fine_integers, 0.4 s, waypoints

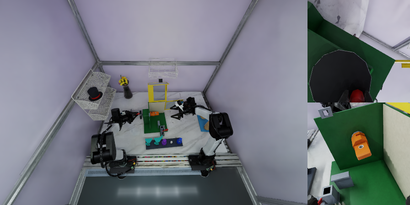R 348 -93 158, 2 96 -26, 98 -7 -18, 91. L 339 215 153, 56 -77 -30, 52 4 86, 16. Camera -126 80 892, 62 -2 -78, -2 -100 1
34845,-9258,15841,-15224,-12268,-9640,9121,33877,21536,15341,16094,9657,1137,1603

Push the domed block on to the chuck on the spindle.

33328,-15253,18331,-17245,-13301,-8691,9288,31969,21311,14781,16121,9866,731,52
